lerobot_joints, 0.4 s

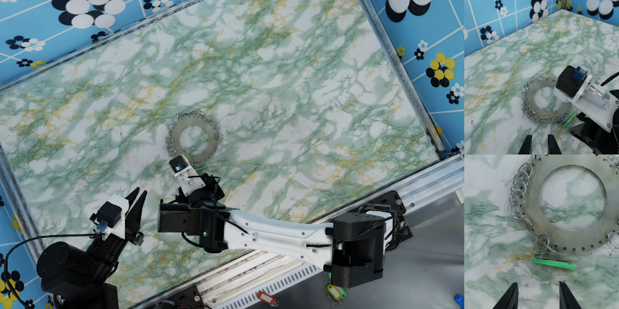R joints 61 123 94 -43 26 52, 293 77 58, 51 3 -86, 8 -100 1, 32. L joints -1 64 41 -11 43 24, 311 180 200, 58 -70 -43, -76 -64 2, 12. Camera 281 -23 815, 4 -2 -100, -42 -91 0
{"right_j1.pos": 61.2, "right_j2.pos": 122.8, "right_j3.pos": 93.8, "right_j4.pos": -43.2, "right_j5.pos": 25.7, "right_j6.pos": 52.4, "right_grip.pos": 35, "left_j1.pos": -1.4, "left_j2.pos": 63.6, "left_j3.pos": 40.5, "left_j4.pos": -11.3, "left_j5.pos": 43.0, "left_j6.pos": 24.0, "left_grip.pos": 13}

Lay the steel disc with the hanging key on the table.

{"right_j1.pos": 60.2, "right_j2.pos": 98.3, "right_j3.pos": 73.9, "right_j4.pos": -37.9, "right_j5.pos": 23.2, "right_j6.pos": 36.4, "right_grip.pos": 54, "left_j1.pos": -1.4, "left_j2.pos": 63.6, "left_j3.pos": 40.5, "left_j4.pos": -11.3, "left_j5.pos": 43.0, "left_j6.pos": 24.0, "left_grip.pos": 13}
